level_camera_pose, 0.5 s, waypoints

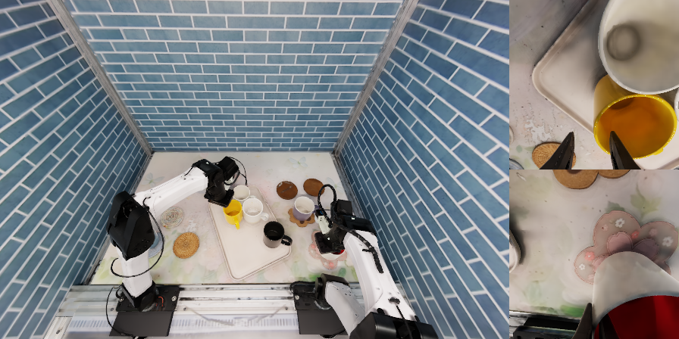R 268 712 213, -2 99 10, 99 1 16, 6. L -130 681 377, 3 100 9, 94 1 -35, 34. Camera 801, 1 77 64, 100 -1 0
R567678303498599510599501516006 L468670344503600509594501465034

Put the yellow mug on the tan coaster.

R567678303498599510599501516000 L468680345503600509594500465019
